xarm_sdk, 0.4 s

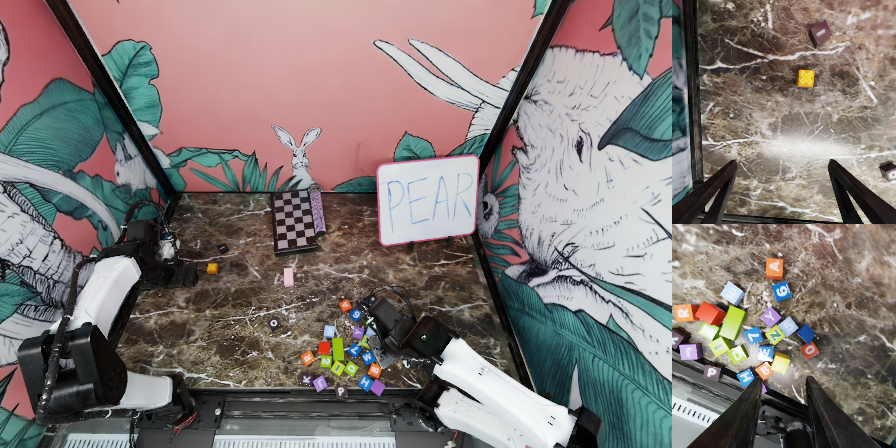R 139 -188 118, 34 13 -93, 49 -87 5, 46. L 295 366 126, 28 3 -96, 11 -99 0, 93. Camera -111 -73 895, 62 1 -78, 1 -100 0
right.set_servo_cartesian([139.1, -188.5, 117.7, 176.8, -21.0, 30.4])
right.set_gripper_position(423)
left.set_servo_cartesian([295.3, 366.3, 126.4, 179.7, -16.4, 6.5])
left.set_gripper_position(850)

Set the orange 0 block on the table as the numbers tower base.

right.set_servo_cartesian([186.7, -235.5, 61.1, 179.6, 0.8, 63.7])
